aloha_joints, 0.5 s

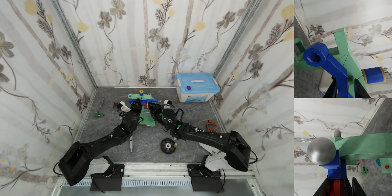R joints 55 84 54 23 20 86, 316 38 277, 82 56 -13, -4 -17 -98, 34. L joints -41 72 37 34 -33 -78, 350 118 275, 99 -14 -1, -2 -22 97, 26. Camera -126 60 897, 63 0 -78, 0 -100 0
[-0.720, 1.261, 0.645, 0.598, -0.581, -1.367, 0.27, 0.957, 1.471, 0.936, 0.398, 0.348, 1.497, 0.35]

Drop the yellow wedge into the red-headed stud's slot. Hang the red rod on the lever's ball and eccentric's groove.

[-0.720, 1.261, 0.645, 0.598, -0.579, -1.367, 0.27, 0.959, 1.465, 0.933, 0.405, 0.328, 1.498, 0.36]
